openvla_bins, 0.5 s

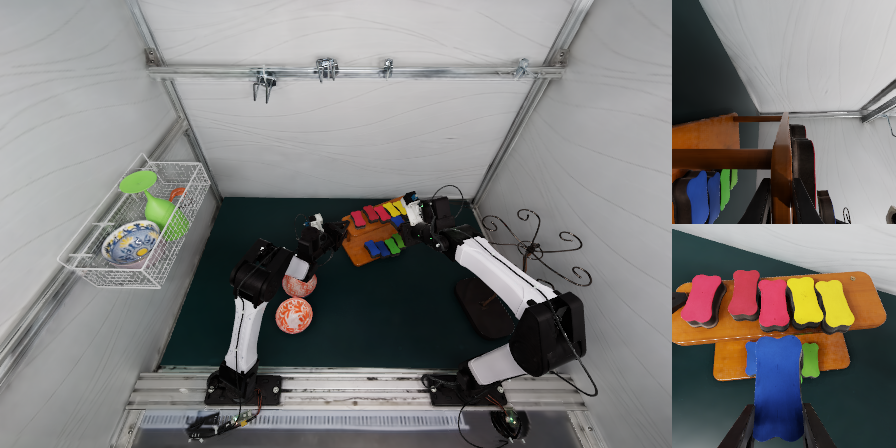R 219 15 862, -25 -8 96, 94 -26 22, 30. L 37 3 973, 68 -54 49, 4 -64 -76, 13. Camera 875, 0 -66 -75

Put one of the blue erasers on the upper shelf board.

181 66 173 114 132 127 69 128 128 128 128 128 128 14
